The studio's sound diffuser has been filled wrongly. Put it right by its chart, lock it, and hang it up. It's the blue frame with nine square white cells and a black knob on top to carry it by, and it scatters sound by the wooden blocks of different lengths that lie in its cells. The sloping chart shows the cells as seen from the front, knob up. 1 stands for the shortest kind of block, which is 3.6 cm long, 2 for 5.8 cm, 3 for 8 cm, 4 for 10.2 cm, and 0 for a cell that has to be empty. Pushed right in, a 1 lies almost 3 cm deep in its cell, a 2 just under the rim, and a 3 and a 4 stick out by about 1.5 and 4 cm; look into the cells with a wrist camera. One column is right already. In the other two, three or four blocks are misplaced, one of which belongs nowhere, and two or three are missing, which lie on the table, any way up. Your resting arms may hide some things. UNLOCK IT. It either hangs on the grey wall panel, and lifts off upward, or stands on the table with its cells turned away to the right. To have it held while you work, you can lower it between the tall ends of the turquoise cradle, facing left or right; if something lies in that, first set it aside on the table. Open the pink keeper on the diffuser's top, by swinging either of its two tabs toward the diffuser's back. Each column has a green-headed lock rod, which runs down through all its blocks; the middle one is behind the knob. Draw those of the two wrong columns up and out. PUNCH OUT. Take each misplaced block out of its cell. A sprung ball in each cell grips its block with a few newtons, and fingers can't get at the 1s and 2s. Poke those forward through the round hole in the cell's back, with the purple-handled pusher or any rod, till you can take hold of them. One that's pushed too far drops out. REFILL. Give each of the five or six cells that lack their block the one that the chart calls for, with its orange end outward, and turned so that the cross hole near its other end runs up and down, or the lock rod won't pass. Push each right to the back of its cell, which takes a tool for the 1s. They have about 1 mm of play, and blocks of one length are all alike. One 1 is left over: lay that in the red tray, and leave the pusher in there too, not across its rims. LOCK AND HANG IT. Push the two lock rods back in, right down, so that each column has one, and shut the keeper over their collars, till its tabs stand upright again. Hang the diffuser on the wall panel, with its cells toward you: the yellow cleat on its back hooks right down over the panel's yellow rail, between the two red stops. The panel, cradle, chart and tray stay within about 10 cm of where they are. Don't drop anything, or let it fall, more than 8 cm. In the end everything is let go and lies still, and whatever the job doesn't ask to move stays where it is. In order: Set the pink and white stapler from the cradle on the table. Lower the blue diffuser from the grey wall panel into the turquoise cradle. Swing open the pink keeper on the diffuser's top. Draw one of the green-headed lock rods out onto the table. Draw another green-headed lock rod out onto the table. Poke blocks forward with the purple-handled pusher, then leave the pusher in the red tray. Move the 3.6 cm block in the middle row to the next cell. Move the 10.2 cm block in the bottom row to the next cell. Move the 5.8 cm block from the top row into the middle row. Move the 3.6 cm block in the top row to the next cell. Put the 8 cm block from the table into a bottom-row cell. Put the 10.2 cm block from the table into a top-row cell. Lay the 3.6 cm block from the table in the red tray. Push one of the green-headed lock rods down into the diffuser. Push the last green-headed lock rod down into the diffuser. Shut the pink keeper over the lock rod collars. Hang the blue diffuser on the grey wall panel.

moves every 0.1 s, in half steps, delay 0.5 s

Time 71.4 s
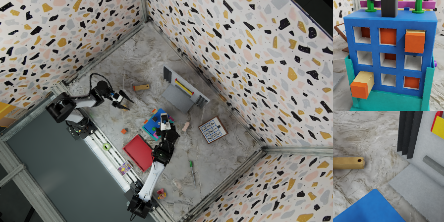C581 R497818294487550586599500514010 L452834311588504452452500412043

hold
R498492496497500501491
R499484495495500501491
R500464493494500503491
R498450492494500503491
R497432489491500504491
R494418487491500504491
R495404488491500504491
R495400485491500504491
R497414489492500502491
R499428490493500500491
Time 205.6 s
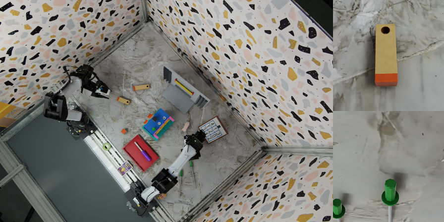C581 R537861235507590456598502519035 L413859334571565475466500406046

L525510509504500481500
L542530503499500465500
L556542500496500454500
L556550495494500458500
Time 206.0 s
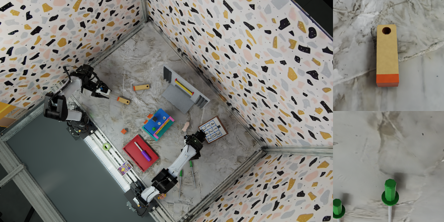C581 R537861235507590456598502519035 L413859334572565475466501406046

L552544498498500464500
L544532504502500476500
L534526508503500486500
L526518508502500492500
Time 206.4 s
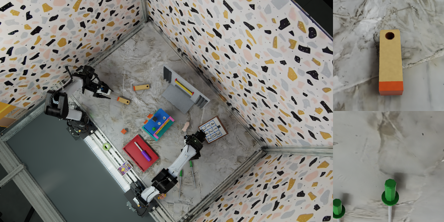C581 R537861235507590456598502519035 L417864333579555473467500405046

L519514504
L512510500
L509506496
L508502498
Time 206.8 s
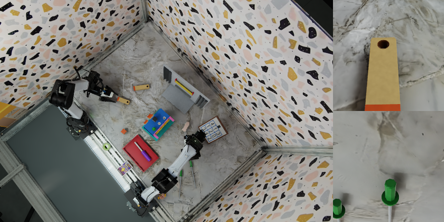C581 R537861235507590456598502519035 L423873330585544470467501406046

L508500498
L505500499
L506500497
L505500496
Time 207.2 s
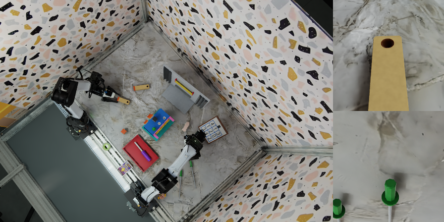C581 R537861235507590456598502519035 L424875331586543471467503406046

L505500496
L504500498
hold
hold
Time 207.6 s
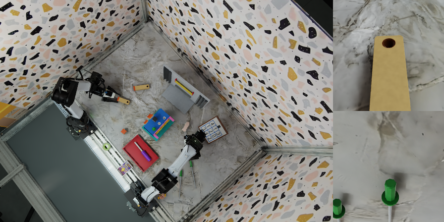C581 R537861235507590456598502519035 L424875331586543472467504406046

hold
hold
L500498500500500500460
L500498500500500500460
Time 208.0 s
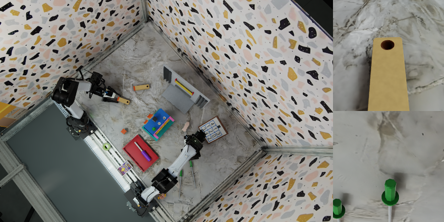C581 R537861235507590456598502519035 L425875330586542471467502406046

L500498500500500500474
L499498502500500500475
L500498500500500500475
L500498500500500500475
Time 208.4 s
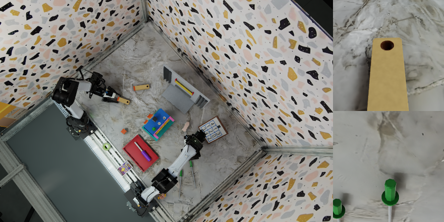C581 R537861235507590456598502519035 L425875330586542471467502406026

L499498502
L500498500
hold
L501500503
hold
L499486497497500501490
L497472494494500503490
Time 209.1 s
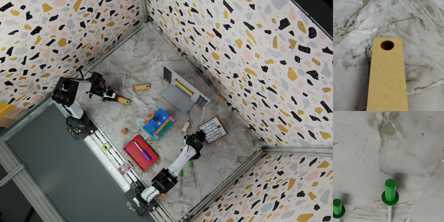C581 R537861235507590456598502519035 L425875330586542471467501406025

L503446495494500503490
L507428500
L525428501497504501490
L539438500497506501490
L571452492495516501490
